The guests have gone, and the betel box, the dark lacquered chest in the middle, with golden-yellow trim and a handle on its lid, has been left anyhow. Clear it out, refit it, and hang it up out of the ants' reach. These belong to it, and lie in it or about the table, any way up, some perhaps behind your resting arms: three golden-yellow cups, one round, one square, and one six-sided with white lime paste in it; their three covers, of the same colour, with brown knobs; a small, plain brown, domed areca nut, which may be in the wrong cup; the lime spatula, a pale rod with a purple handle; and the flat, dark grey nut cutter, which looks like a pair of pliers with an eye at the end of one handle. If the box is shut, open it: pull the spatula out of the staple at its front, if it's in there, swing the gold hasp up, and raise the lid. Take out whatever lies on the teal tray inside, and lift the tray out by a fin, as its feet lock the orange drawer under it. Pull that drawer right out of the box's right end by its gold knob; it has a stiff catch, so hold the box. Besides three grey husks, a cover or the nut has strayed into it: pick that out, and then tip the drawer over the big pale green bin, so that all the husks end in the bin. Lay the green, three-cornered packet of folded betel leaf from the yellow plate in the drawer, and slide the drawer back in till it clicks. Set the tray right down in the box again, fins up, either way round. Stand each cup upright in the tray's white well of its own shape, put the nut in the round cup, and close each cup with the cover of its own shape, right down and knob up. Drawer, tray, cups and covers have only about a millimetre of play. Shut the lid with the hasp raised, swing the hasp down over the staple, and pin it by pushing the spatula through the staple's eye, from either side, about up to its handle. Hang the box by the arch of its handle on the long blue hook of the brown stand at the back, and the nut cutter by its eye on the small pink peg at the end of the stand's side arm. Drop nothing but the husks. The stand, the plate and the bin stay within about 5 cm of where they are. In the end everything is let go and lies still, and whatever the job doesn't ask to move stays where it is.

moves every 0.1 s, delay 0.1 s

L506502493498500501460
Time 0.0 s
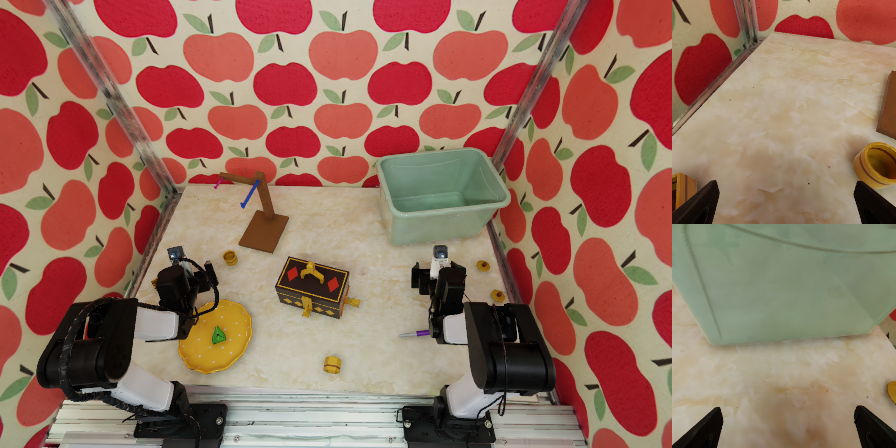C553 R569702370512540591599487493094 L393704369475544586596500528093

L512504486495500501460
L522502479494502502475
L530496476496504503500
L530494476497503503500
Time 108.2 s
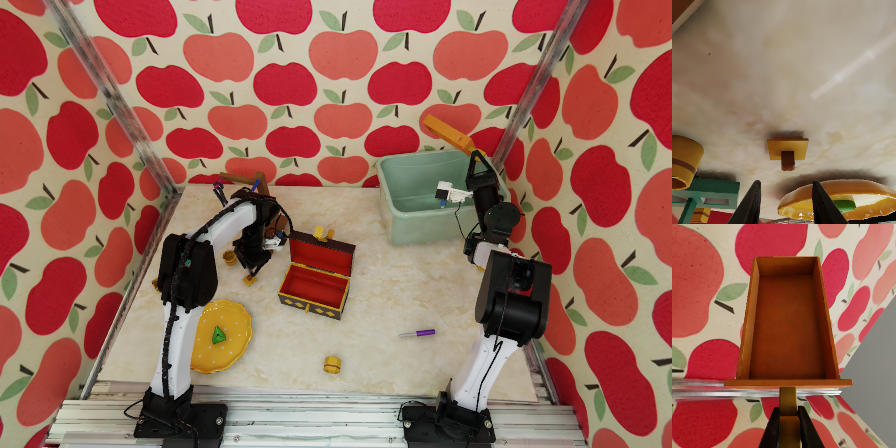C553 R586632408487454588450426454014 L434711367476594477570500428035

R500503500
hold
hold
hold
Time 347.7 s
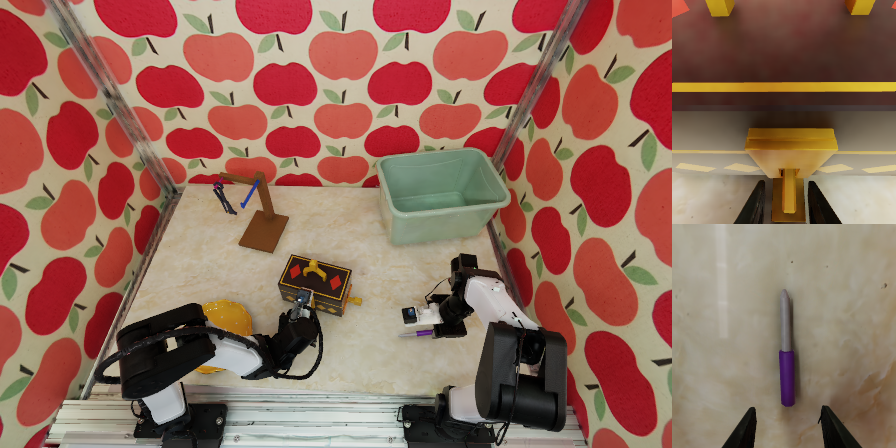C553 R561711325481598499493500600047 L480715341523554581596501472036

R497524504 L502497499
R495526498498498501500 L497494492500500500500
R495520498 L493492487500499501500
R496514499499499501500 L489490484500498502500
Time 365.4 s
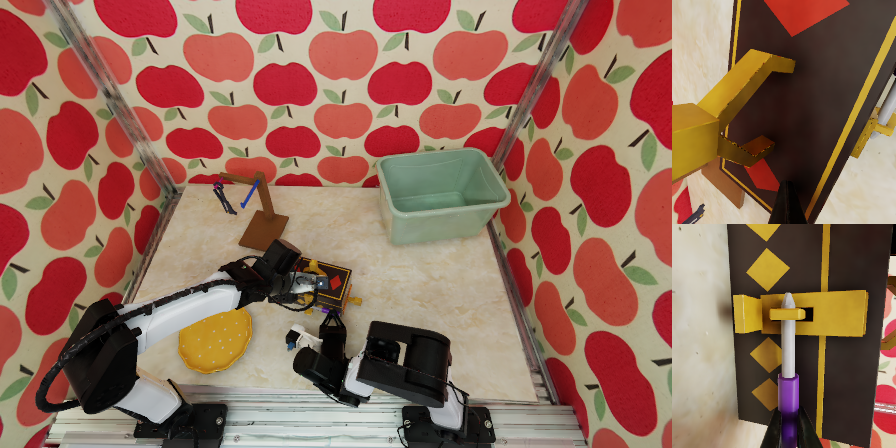C553 R494709336501525597508404525012 L471694352521584549499551414000

R489502503 L496507495497500502500
R493502501 L496507495497500502500
R495502500 L496507495497500503500
R496502500 L496507495497500503500
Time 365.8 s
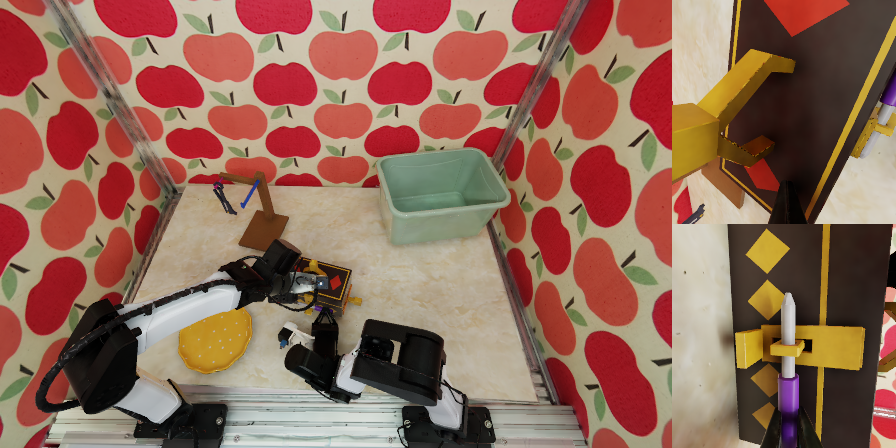C553 R491708338501526597507404526012 L471694352521584549499551414000

R495502500 L496507495497500503500
R495502500501502500490 L495507496497500502500
R495501500501502501490 L495507496497500503500
R495501500 L496507495497500503500
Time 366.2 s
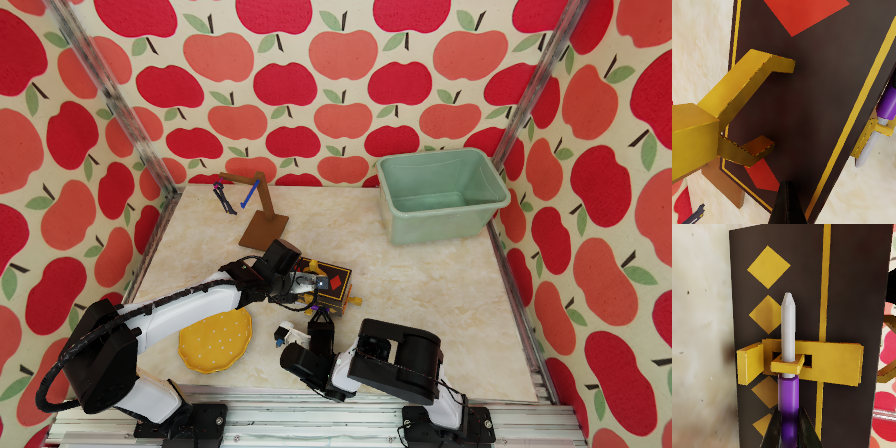C553 R488709338501526597507404526012 L471694352521584549499551414000

L497507495497500502500
L496507495497500502500
L496507495497500502500
L496507495497500502500
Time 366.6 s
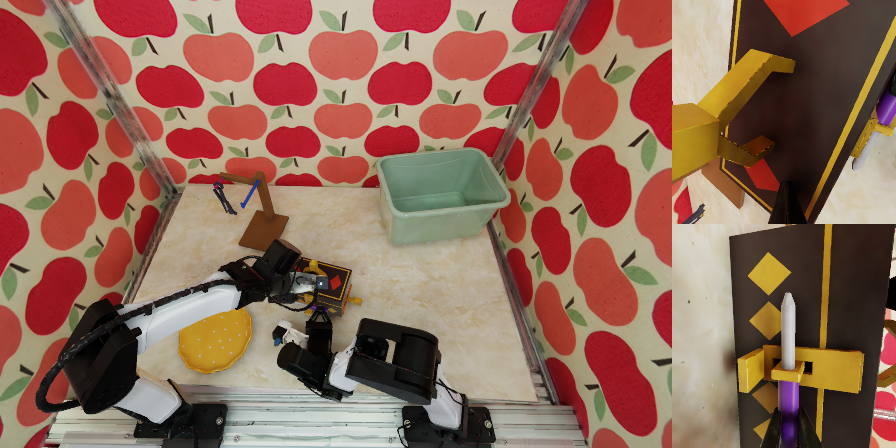C553 R487709339501526597507404526012 L471694352521584550499551414000

L496507495497500503500
L496507495497500503500
L496507495497500502500
L496507495497500502500
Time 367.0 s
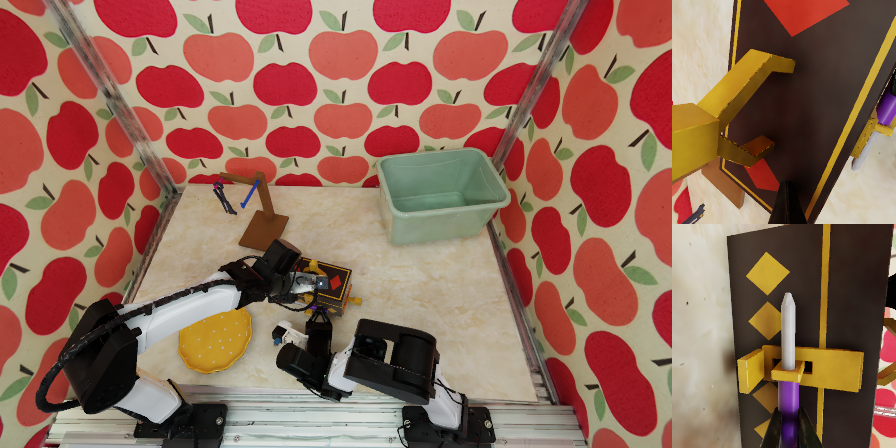C553 R487709338502525597508403525012 L471694352521584550499551414000

L496507495497500503500
L496507495497500503500
L496507495497500502500
L496507496497500502500
L496507495497500503500
R500500499500500500514 L496507495497500503500
R500500499500500500514 L496507495497500502500
R500500499500500500512 L495507496497500502500
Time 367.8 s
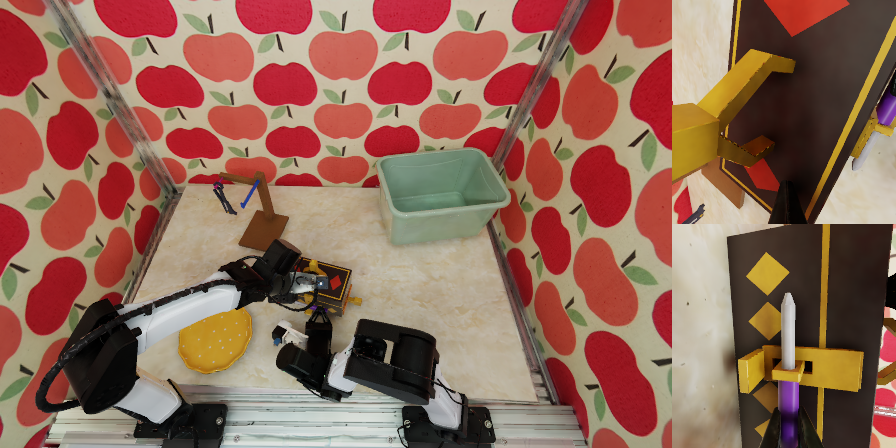C553 R487709338502525597508403525019 L471694352521584550499551414000

R503500501 L496507495497500503500
R508501497500503498500 L496501494497500502500
R512501491500504496500 L496494494497499502500
R512498481500503496500 L498483498499496498500
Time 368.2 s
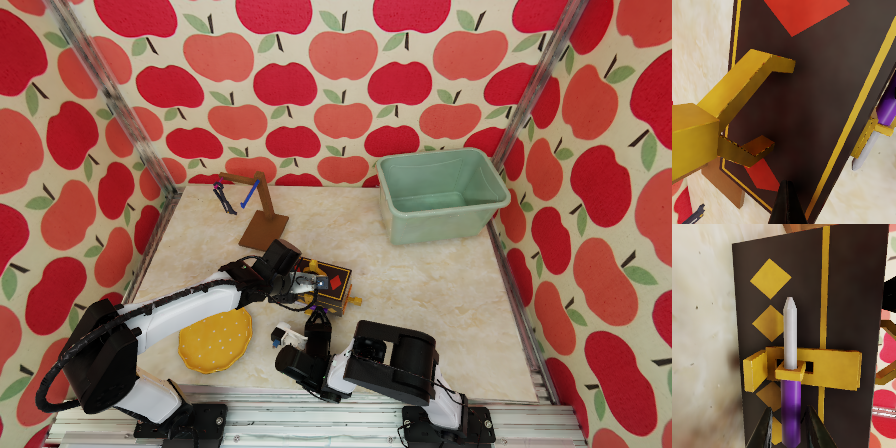C553 R487709337502526597508404525025 L471694352521584549499551414000

R510492473500502497500 L502472501501493494500
R503485475502502501500 L503469502501487488500
R499479481503502504500 L506466502503482483500
R501481491503503504500 L508464502504478479500
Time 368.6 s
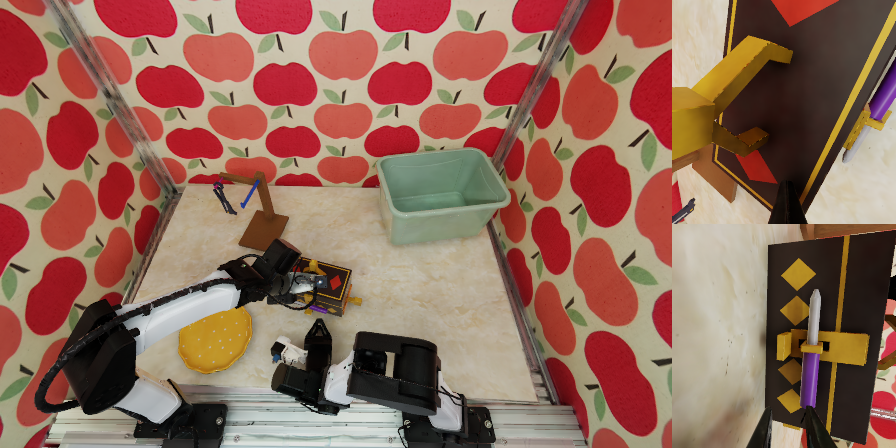C553 R486711329500528596505404528025 L470694350518586547505547412000

R506485497503504502500 L511463504506476476500
R508487501503504501500 L511463505508475474540
R507486502504503501500 L511463506509474473540
R506486502504503501500 L513461508510474472532
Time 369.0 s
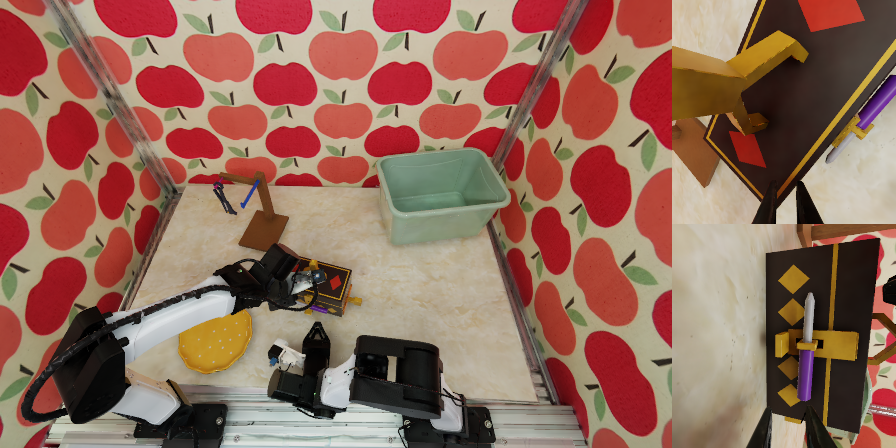C553 R486710327501529596507404529025 L470693347519586548529542414026

R505485502504502501500 L514458511511474471507
R505488502503502501500 L515458512511474471500
R504492501 L514458512510474472500
R504498501 L515458512510474472500
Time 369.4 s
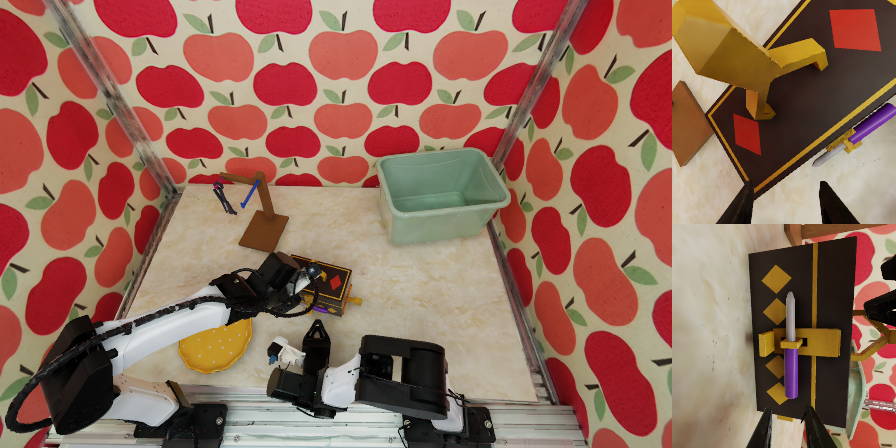C553 R486706327501526597510404526025 L470691345520582553553536424045

R504502500 L515458513510473473500
R503503500 L515458514510473473500
R502503500 L516456516511473473500
R502502500 L518454518511473473500
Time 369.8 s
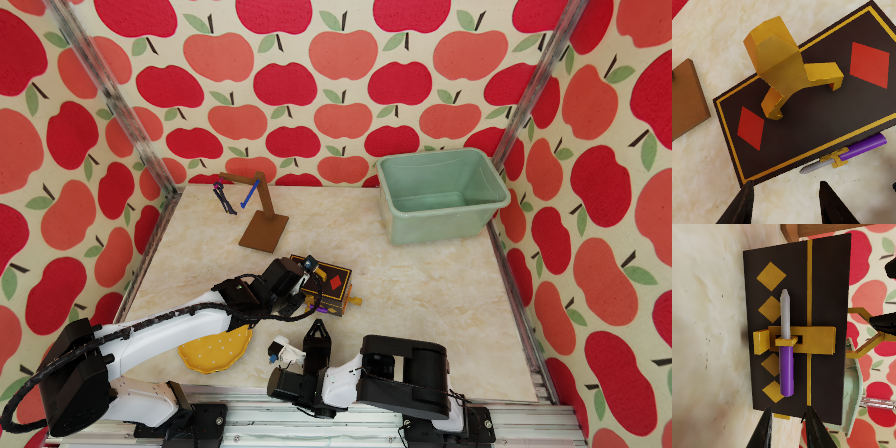C553 R487706327502525597509404525025 L472690344519579558574528438045

L521452520511473473500
L524450521511476474500
L524453521511480476500
L520458518510484479500
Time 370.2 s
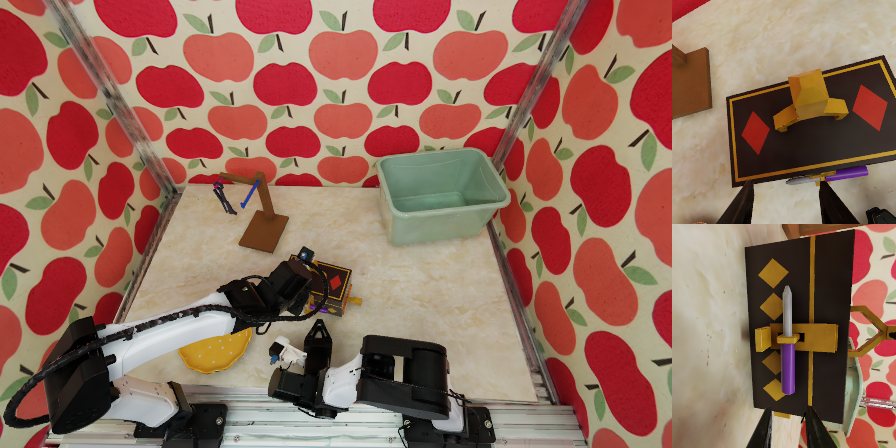C553 R487706327502525597509404525025 L476685346517574565590516458045

L518460517510487482500
L517461516510490484500
L518461515510492485500
L519461514509494485500
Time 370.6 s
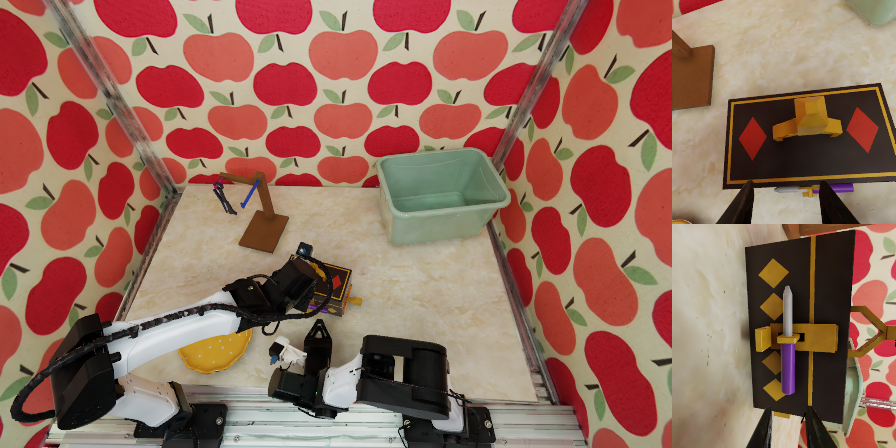C553 R487706327502525597508404525025 L477684346516573566593510466045

L521461514509494485500
L520461514509495486500
L517463513509496488500
L514465513509496489500
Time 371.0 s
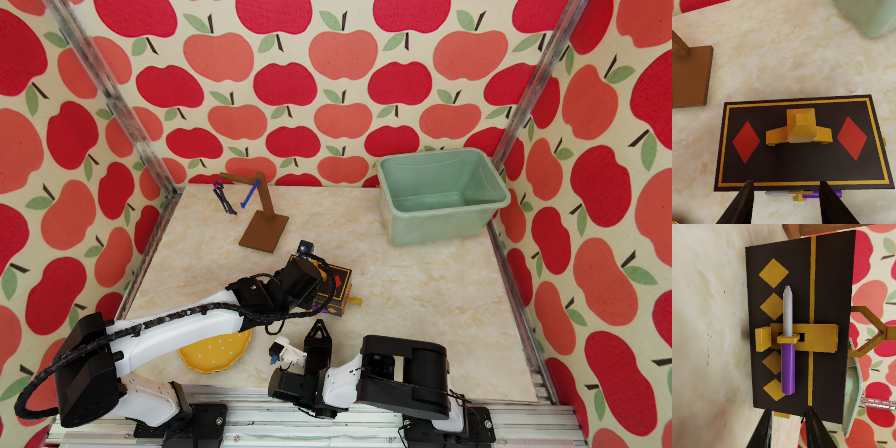C553 R487706327502525597508404525025 L479683347517572567595506469045

L512466513509497490500
L512466513509497490500
L512466513509497490500
L511469511508498491500
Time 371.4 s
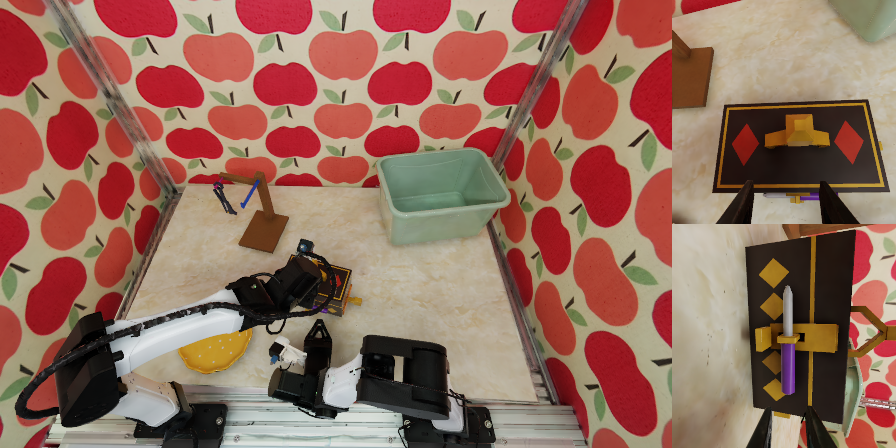C553 R487706327502525597508404525025 L480681348518571568595505470045

L508477508506499493500
L504486504504499496500
L502492501502500498500
L500494500
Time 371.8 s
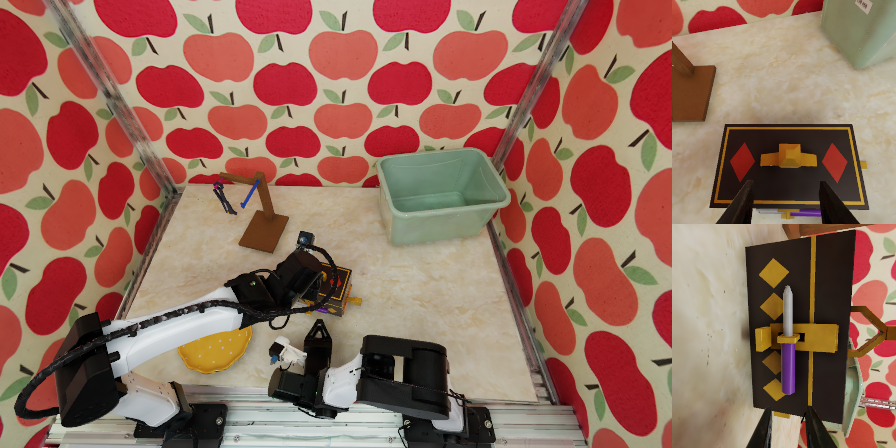C553 R487706327502525597508404525025 L483676350521566572596501472045

L500495500
L500496500
L500497500
hold
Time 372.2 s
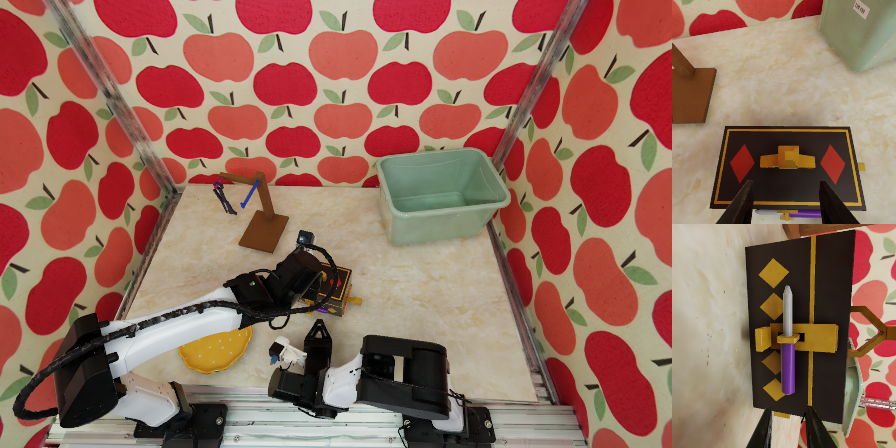C553 R487706327502525597508404525025 L483674350521565573596500472045

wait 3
L503501502500501499500
L507500504501502498500
L509504508501502498500
L509509511
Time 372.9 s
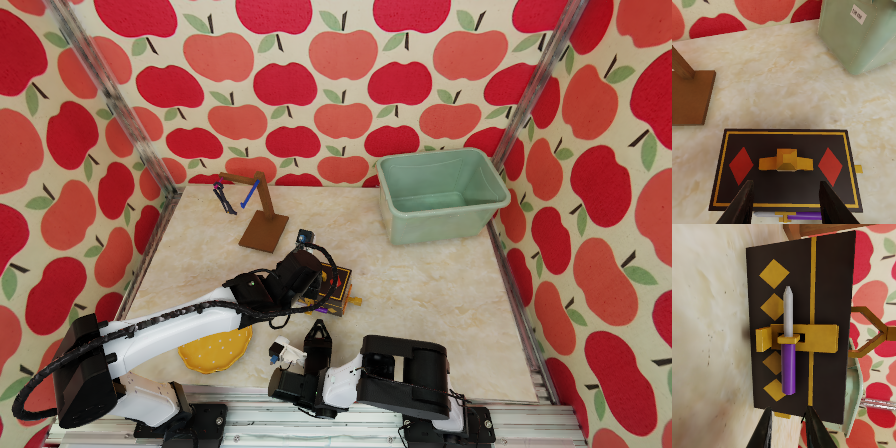C553 R487706327502526597508404525025 L483673351522564573596499472045

L508512509
L507517510
L506519509497502502500
L506519508497502502500
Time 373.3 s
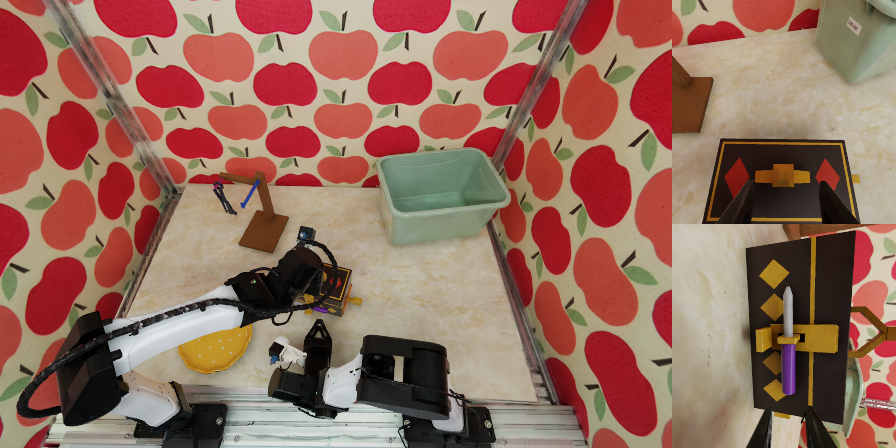C553 R487706327502526597509404525025 L485673353524562575596498472045

L505519508497502502500
L505517506498502502500
L505517506498502502500
L504518506497502503500
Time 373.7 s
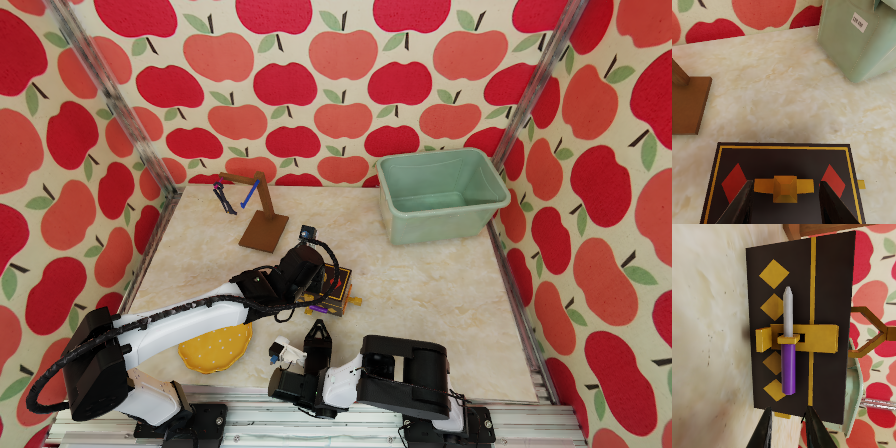C553 R487706327502526597509404525025 L485675355523563575596498472045

L503519505497502503500
L503517503497502503500
L504514502497502502500
L504513501497502502500
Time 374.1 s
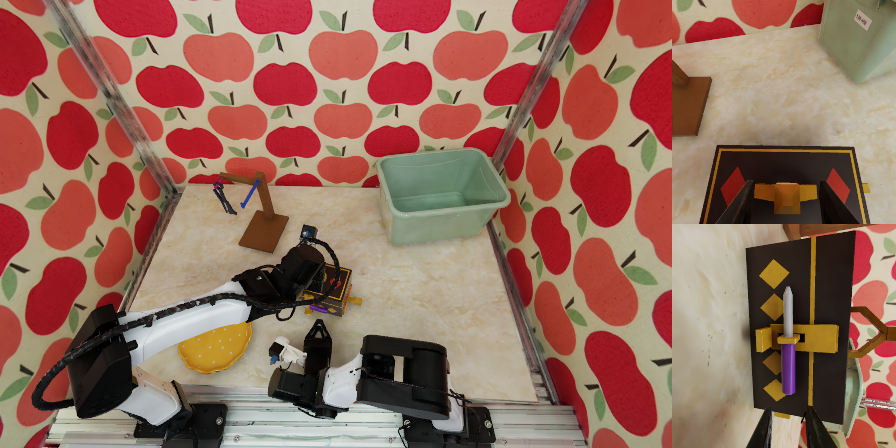C553 R487706327502526597509404525025 L485677356523563574596499472045

L504513501497502502500
L503513501497502502500
L502512500498501502500
L501507500
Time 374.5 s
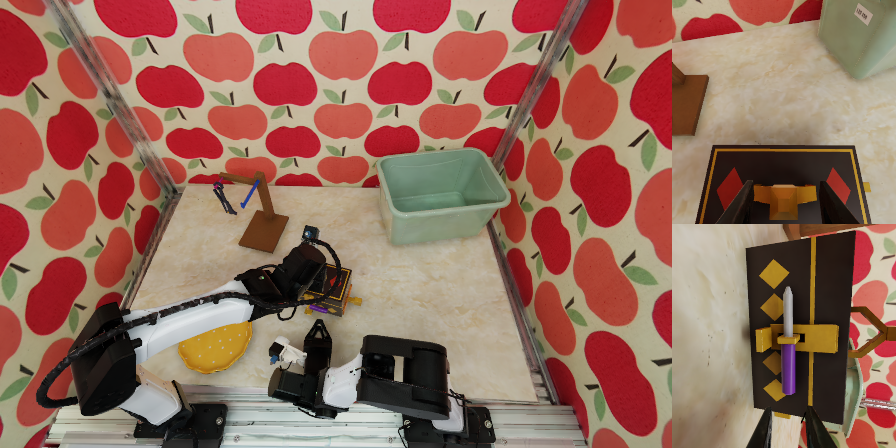C553 R487706327502526597509404525025 L486679357522565573596500471045

L501503500
L500502500
L500502499
hold
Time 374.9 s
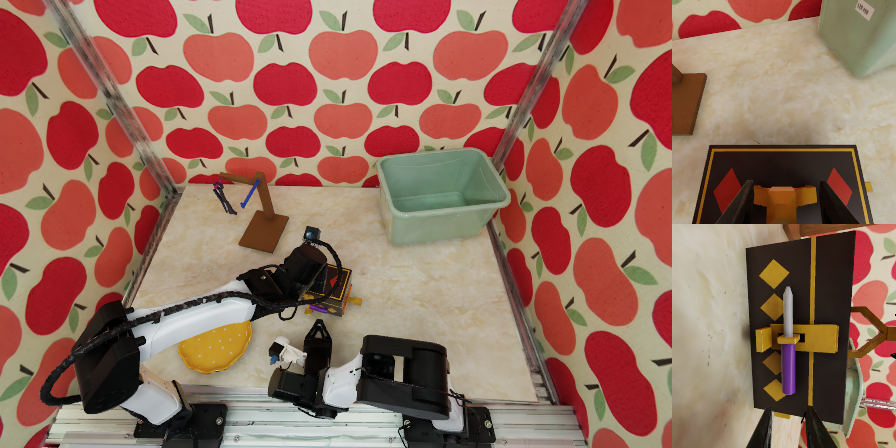C553 R487706327502526597509404525025 L486679357523565573596499471045

L499502499
L499502499
L499502499
L499502499
L499502499
L499502499
R508495497500501497500 L499502499499500501460
R517489494500501494500 L499502500499500501460
R523478490500501494500 L499502500499500501475
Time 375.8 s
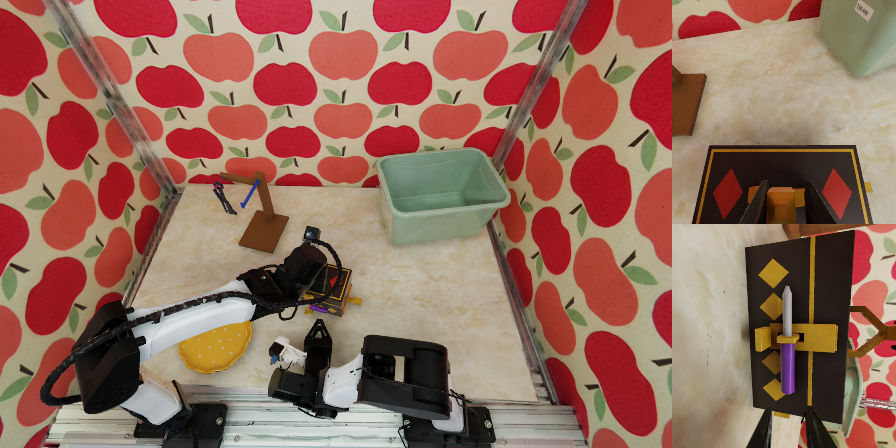C553 R488705327502526597508404525025 L486679357522564573596500471020

R526470486500501494500 L500502499499500500485
R523471486501501495500 L501502499499501500485
R518475488501501497500 L499498497498501501485
R513478491502501499500 L498495495496502502490
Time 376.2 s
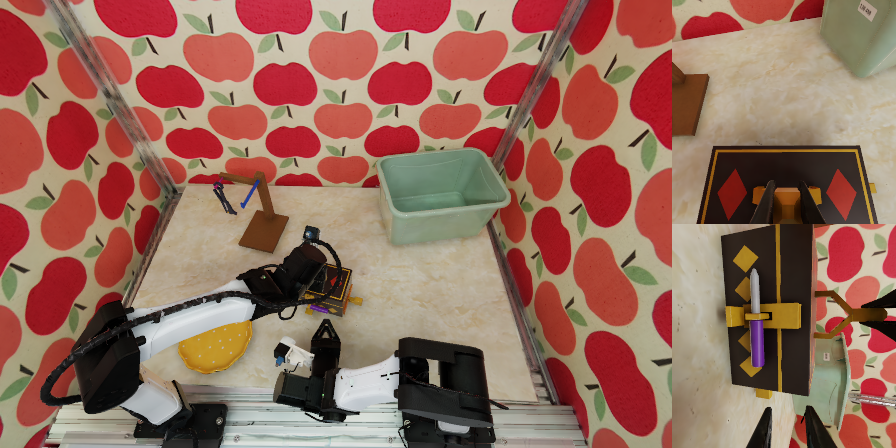C553 R493695323501527596509404527025 L486679357522564573596500471015

R509485495 L496485496496502502490
R505489497503501499500 L493475497496503501490
R503494499503501498500 L482470503497502501490
R502495500503501498500 L473464508
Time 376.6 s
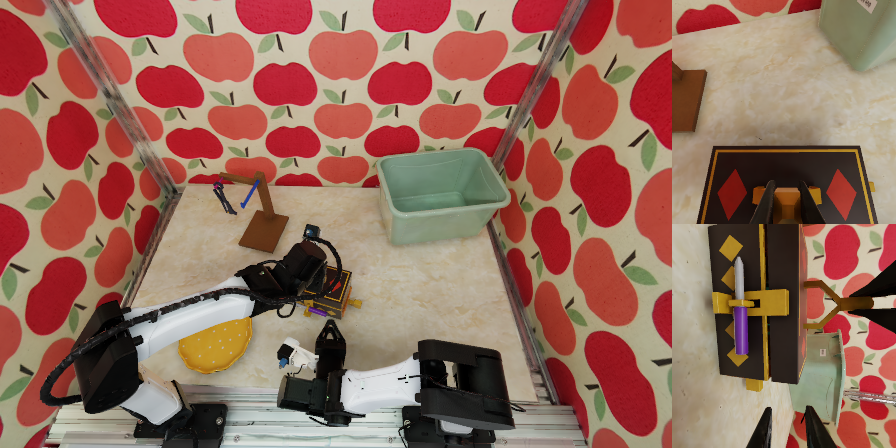C553 R495693322501528596509404528025 L485679356522568570595500469015

R501495500503501498500 L462462514501501499490
R501495500503501498500 L453460518503500499490
R501495500503501499500 L459459517505500498490
R500496500 L463456518508502496490
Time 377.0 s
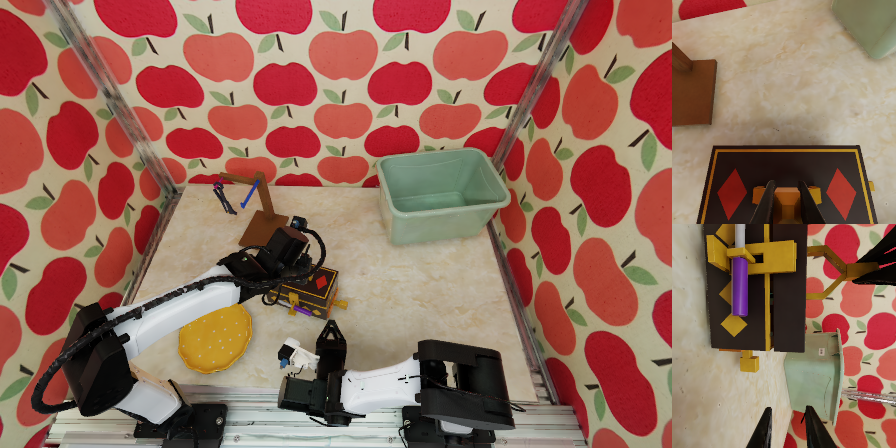C553 R495692322501527596508404527025 L474678360520575563595500469015

R499497500 L467454518509504495490
R498498500 L473452517511504494490
L471449520513503493490
L470447522515503493490
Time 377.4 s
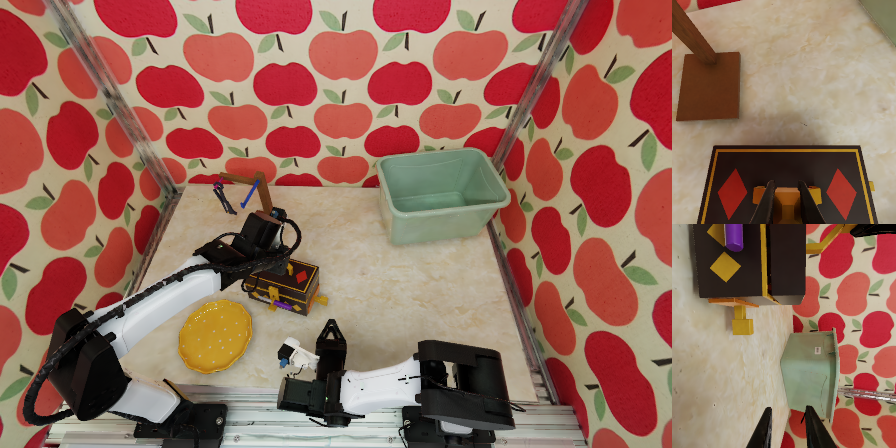C553 R495691322502525597509404525025 L461678364519579559595501469015

R500502500 L474445522516503492490
R500502500 L472442524518503492490
R500502500 L472440524519503493490
R500502500 L473440524519503493490
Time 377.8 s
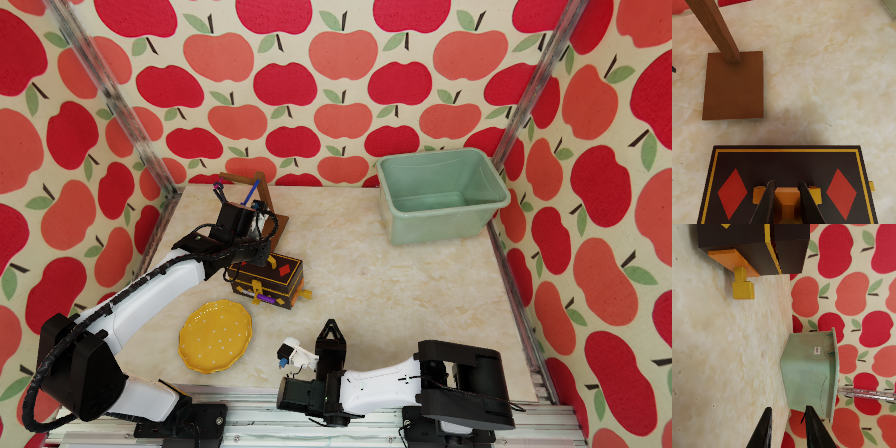C553 R495691322502525597509403525025 L449677369519579558595499470015

R500502500 L472437527520502494490
R500502500 L472434530521501494490
R500502500 L485434526521502494490
L493433525522503494490
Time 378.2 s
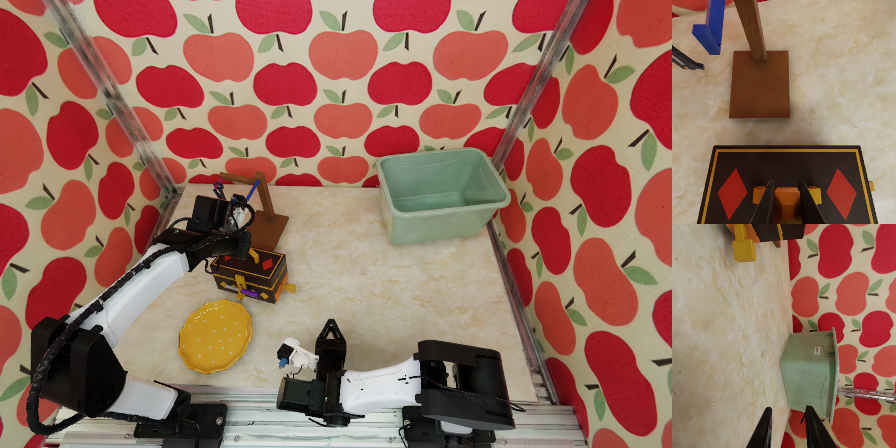C553 R495691322502525597509403525025 L438676373518580558596498473015

L495434530522502495490
L493437533521501495490
L491438535521500495490
L492441537521500497490
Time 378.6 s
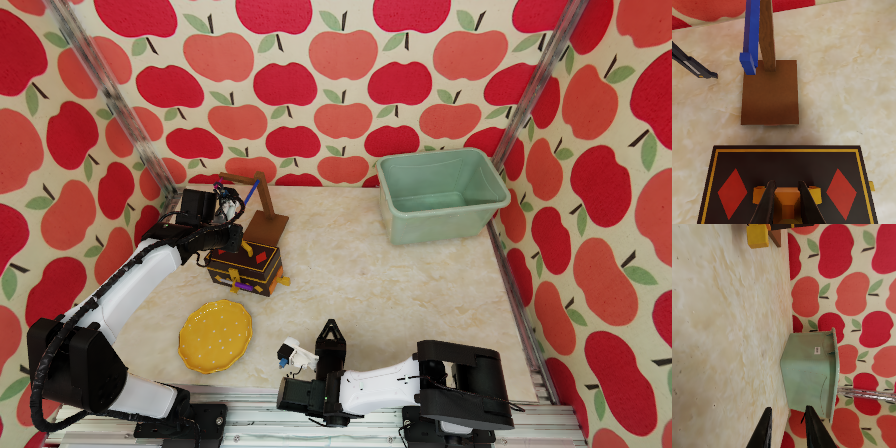C553 R495691322502525597509403525025 L434673376519578560596497473015

L496443536521500498490
L502443534520501497490
L504442532521501497490
L504441529521501497490
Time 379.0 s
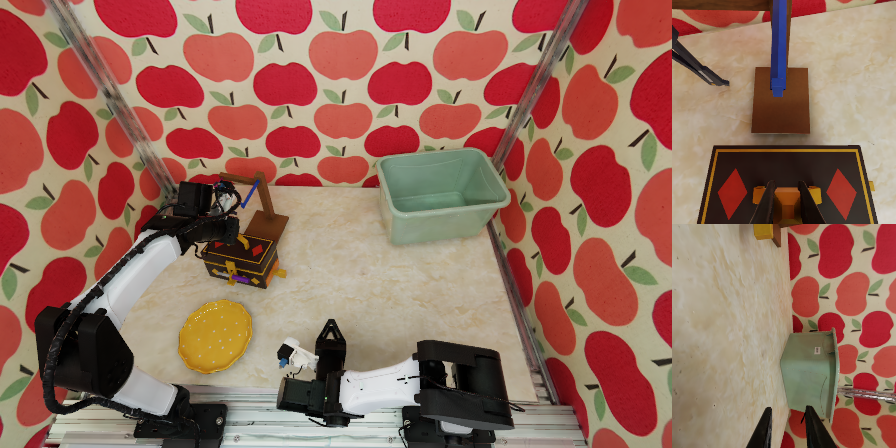C553 R495691322502525597509403525025 L431673381517578560597498475015

L504441528521501497490
L504441529521501497490
L505441530521501496490
L505441528521501496490
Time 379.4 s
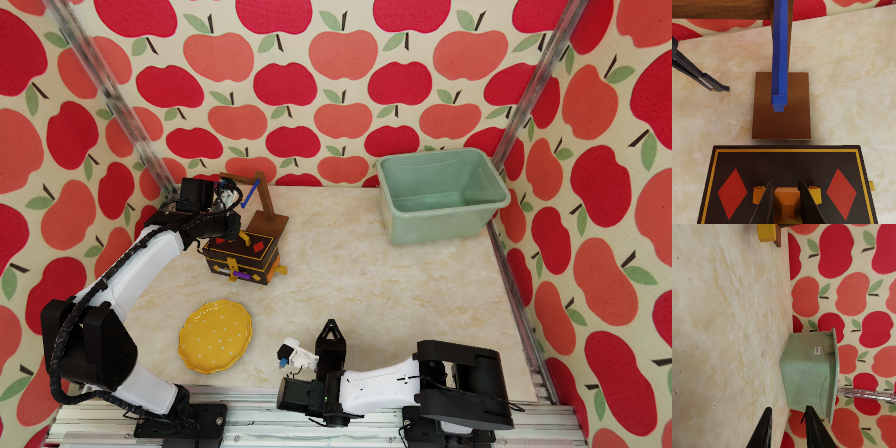C553 R495691322502525597508403525025 L432673384517578560597499475015

L504441525521501496490
L504441522521501496490
L504440521521501496490
L504440522521501496490
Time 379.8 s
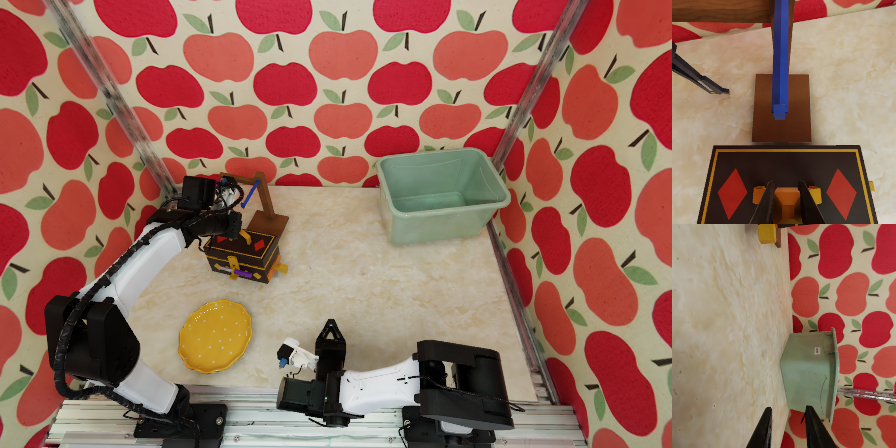C553 R495691322502525597509403525025 L432673385517578560597499475015

L504440521521501496490
L504443520520501497490
L503453517518501497490
L502463512514500498490
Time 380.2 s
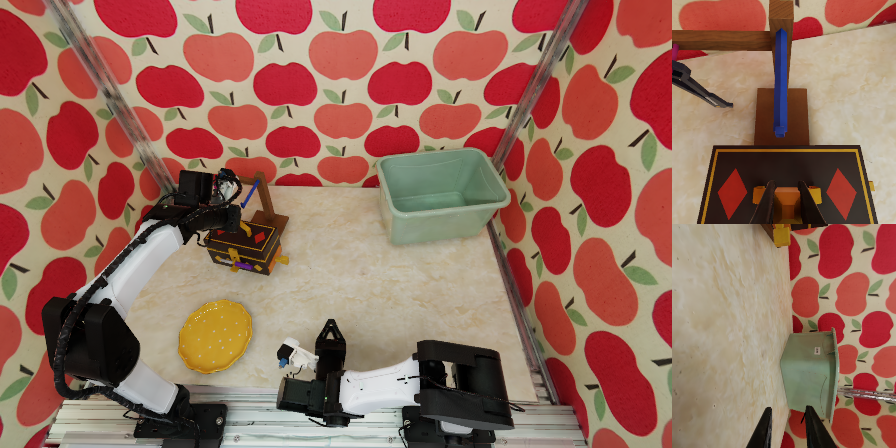C553 R495691322502525597509403525025 L433667388518574565597499474015

L501472508511500498490
L500479506508500499490
L500485505506500499490
L500491505504500500490
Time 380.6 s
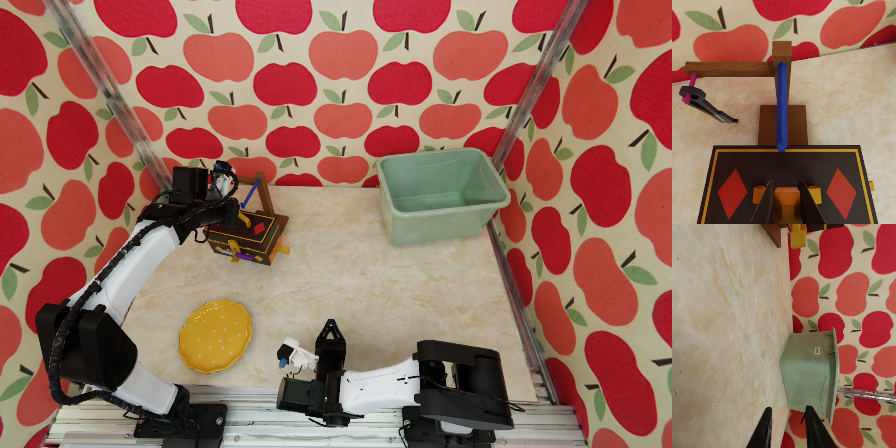C553 R495691322502525597509403525025 L433660390520568571596499474015

L501495503
L501498502
hold
hold
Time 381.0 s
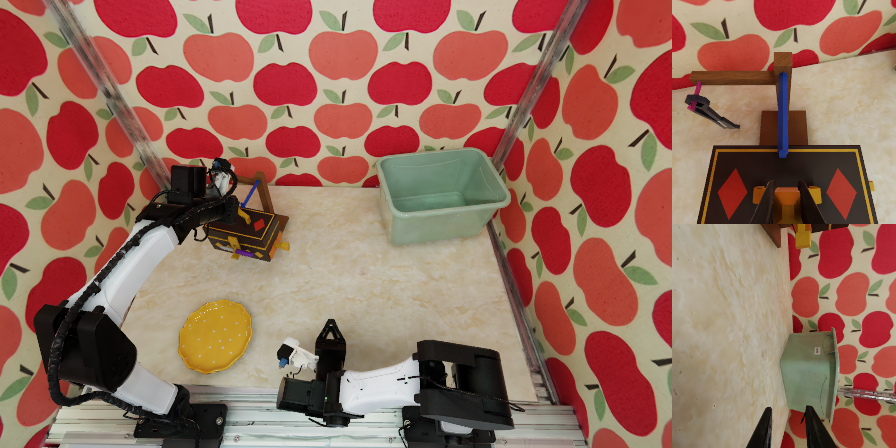C553 R495691322502525597509403525025 L433659391520566572596500474015

hold
L500500502
L500500504
L499500509
L500502513
L501506518
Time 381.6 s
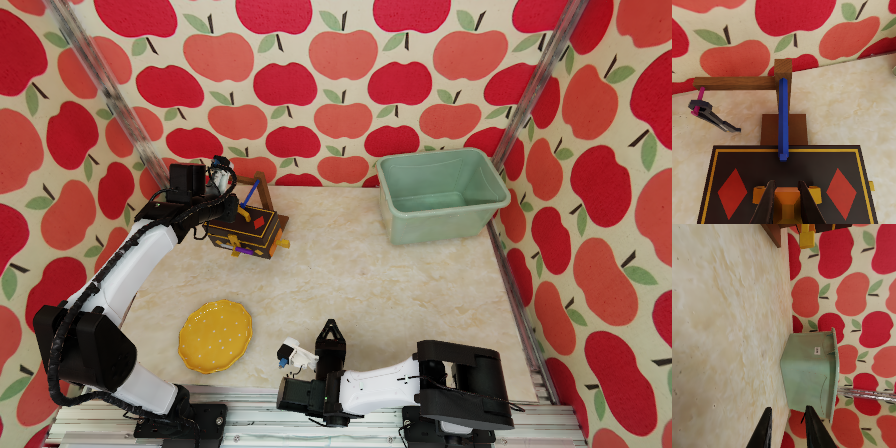C553 R495691322502525597509403525025 L433657391520565573596500474015

L502510523497499500490
L504510527
L505509528
L505508528499499500490
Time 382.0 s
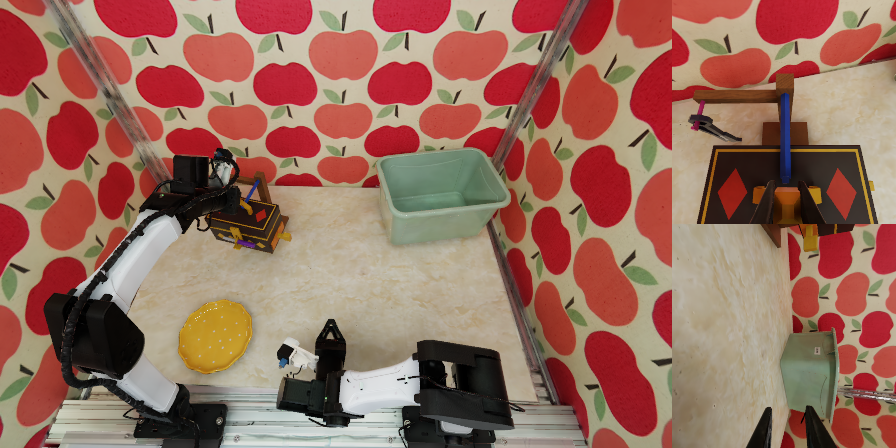C553 R495691322502525597509403525025 L434656397520565573596500474015

L506506527500499500490
L504506520
L502510516501499499490
L502514514
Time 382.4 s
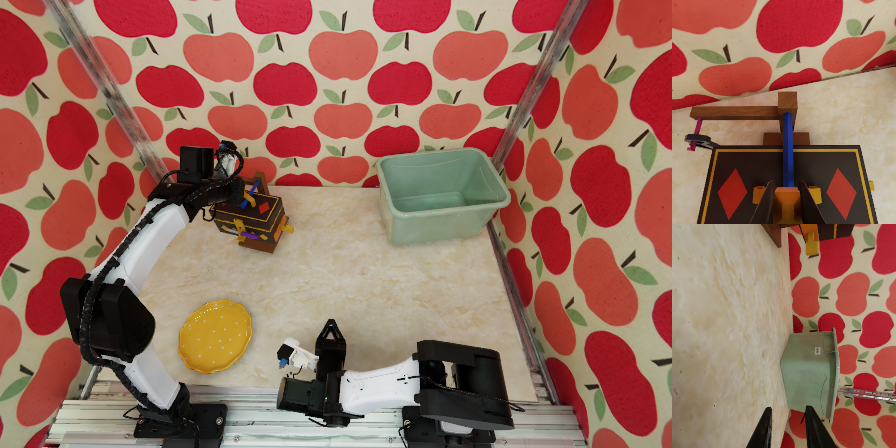C553 R495691322502525597508403525025 L435656403520565574596500474015

L502518513
L502521513
L502524512499499500490
L501526510
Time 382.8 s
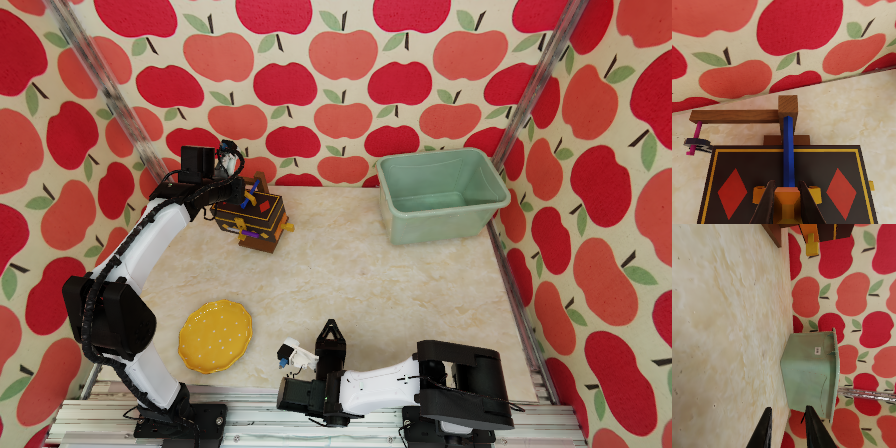C553 R495691322502525597508403525025 L435656405520564574596500474015

L501528509
L501531507496499500490
L501532506496499500490
L500532505495499500490
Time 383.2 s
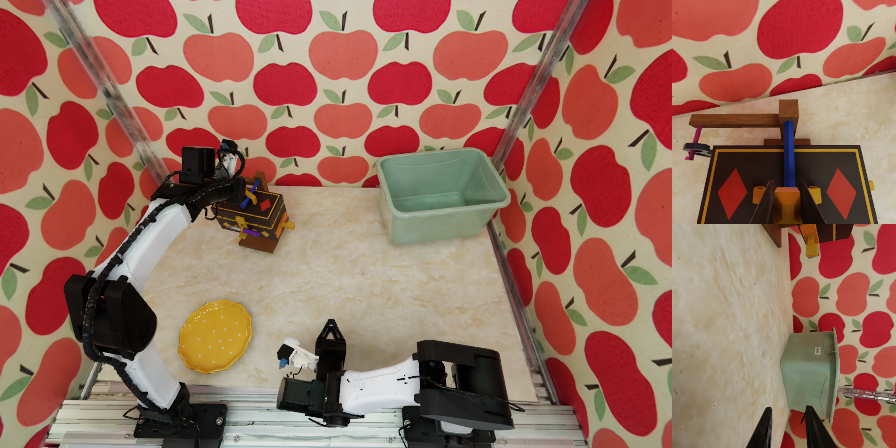C553 R495691322502525597508403525025 L435657406520562576596501474015

L500532504495499500490
L500532503494499501490
L500532503494499501490
L500532503494499501490
L500532503494499500490
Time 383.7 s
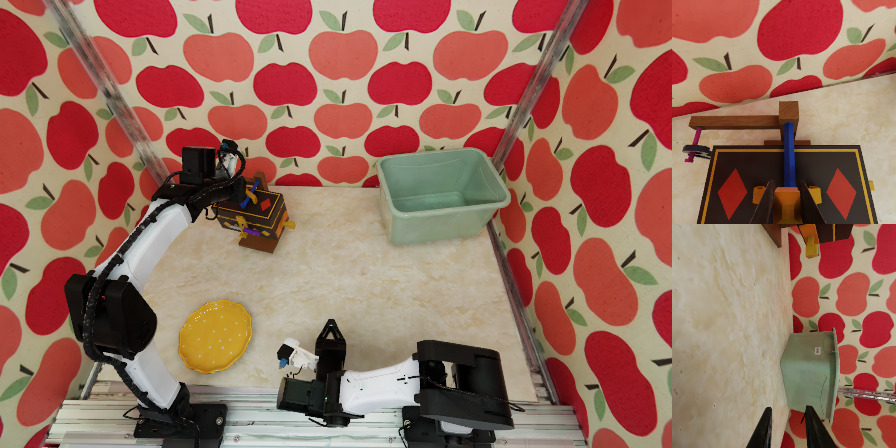C553 R495691322502525597508403525025 L436657406520562576596501474015

L500530502494499500490
L500523500495499500490
L500511499
L498502499
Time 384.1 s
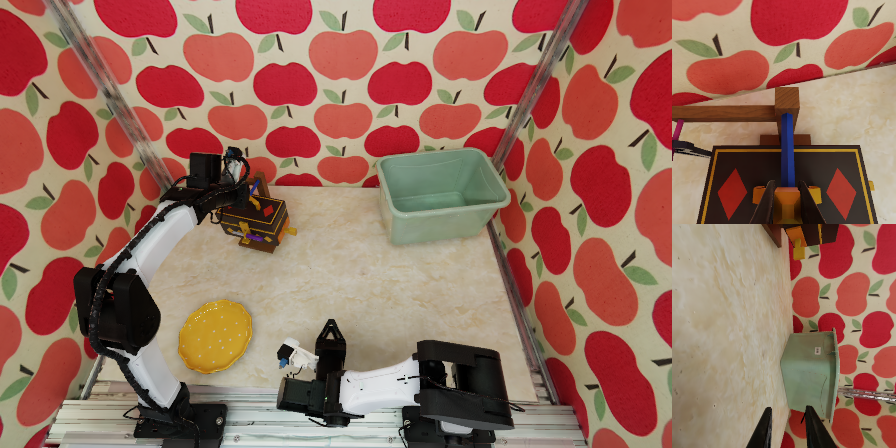C553 R495691322502525597508403525025 L436664407521565573596499473015

hold
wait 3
L499501499500500501527
L499501499500500501527
L499502498499500501522
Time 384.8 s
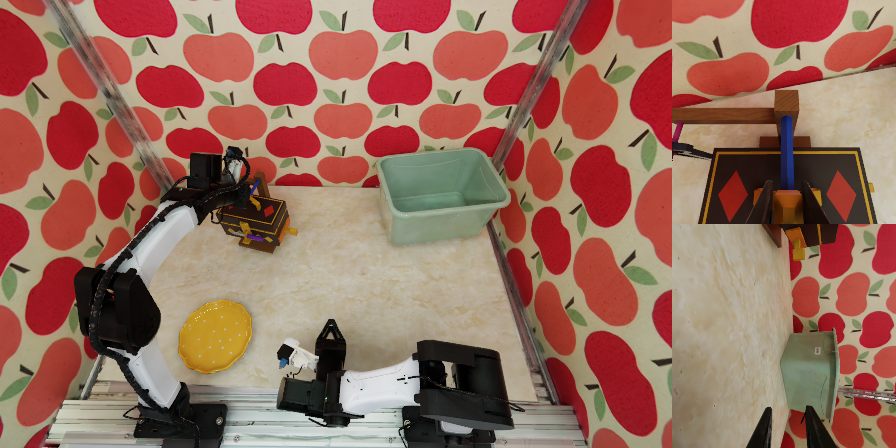C553 R495691322502525597508403525025 L437661410521560578596500474041

L498515489492500502500
L496519477487501502500
L494517467485501502500
L491504455486501502519
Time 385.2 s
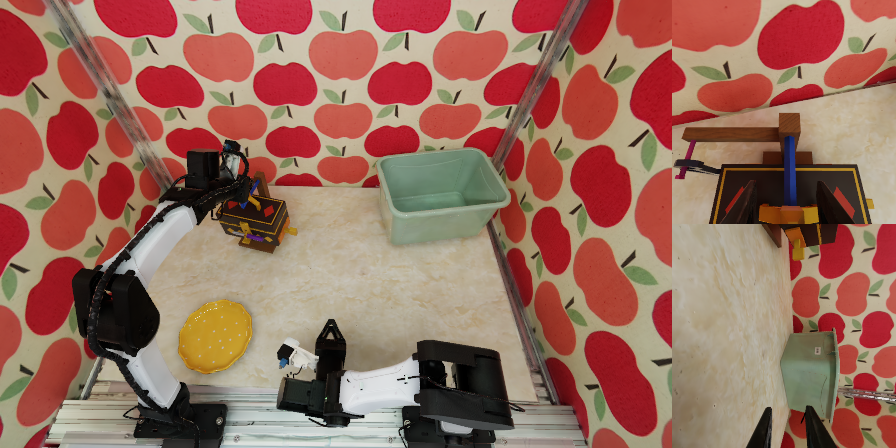C553 R495691322502525597508403525025 L436658409521558579597501474041

L489494446487501502519
L489494450489501502510
L490500459489501502500
L494519472487501502500
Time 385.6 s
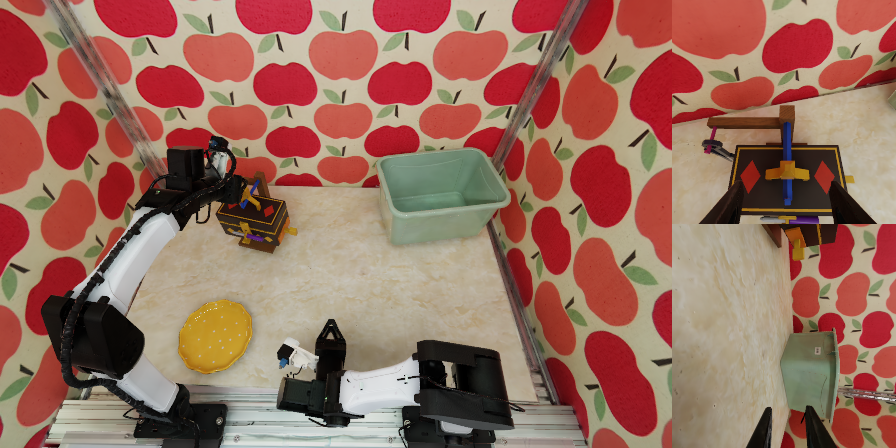C553 R495691322502525597508403525025 L434645399521555581597501475059

L497534481485501502500
L498541486484502503500
L498539487484502502500
L499536487485502502500
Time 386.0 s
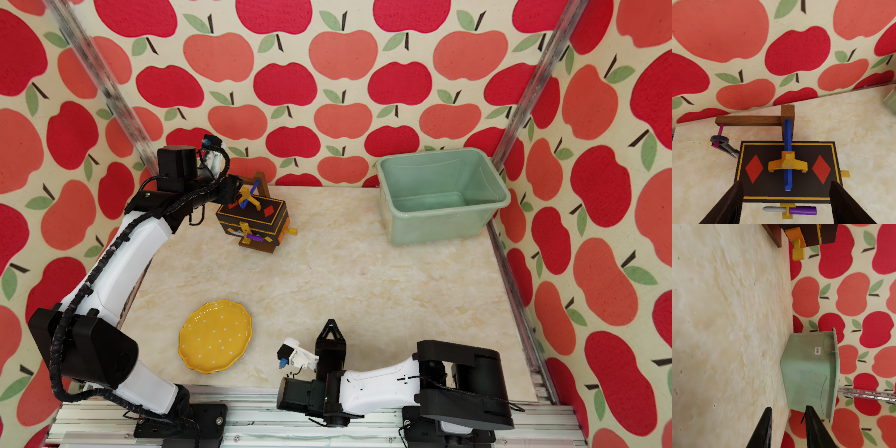C553 R495691322502525597508403525025 L433643396521555581597501475059

L499535488486502502500
L499532489487501502500
L500527491489501502500
L500520494492501501500
